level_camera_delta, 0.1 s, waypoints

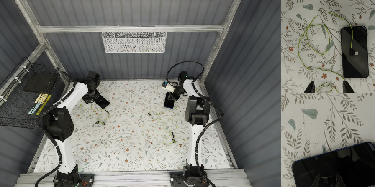R 208 832 643, -38 90 20, 52 3 86, 19. L -347 750 573, -32 90 30, 70 1 72, 37. Camera 882, -1 77 64, 100 1 0

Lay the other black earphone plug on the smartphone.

R506490509502501502497 L500500499500501500501
